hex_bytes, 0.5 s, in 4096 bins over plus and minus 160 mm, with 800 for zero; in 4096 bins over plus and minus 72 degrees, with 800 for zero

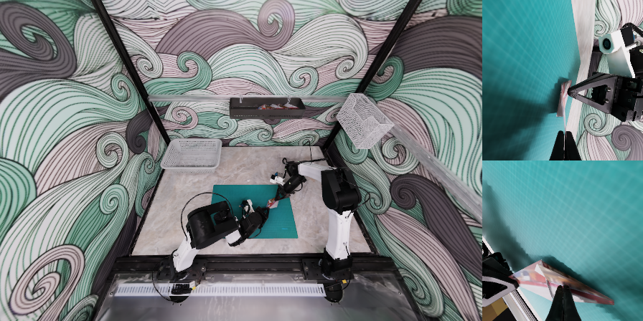R 199 777 376, -54 78 -31, 69 62 38, 0. L 140 766 311, 66 34 67, 25 -94 24, 1. Camera 800, 0 76 65, 100 0 0

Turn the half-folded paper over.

81C8467728027F47FDFFF8058247EA8058007FAFFF
